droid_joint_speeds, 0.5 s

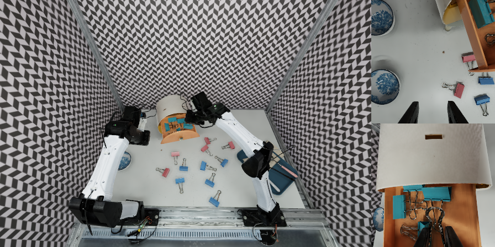R joints 39 125 135 -58 -5 37, 431 62 248, 44 48 -76, 17 -87 -46, 19. L joints -6 77 87 -74 -1 0, 297 280 256, 42 -3 -91, -9 -100 -1, 31. Camera -103 64 880, 63 1 -78, 1 -100 -1

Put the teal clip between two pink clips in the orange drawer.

[-0.01, -0.22, -0.63, 0.46, 0.01, 0.03, 0.96, 0.00, 0.00, 0.00, 0.00, 0.00, 0.00, 0.66]
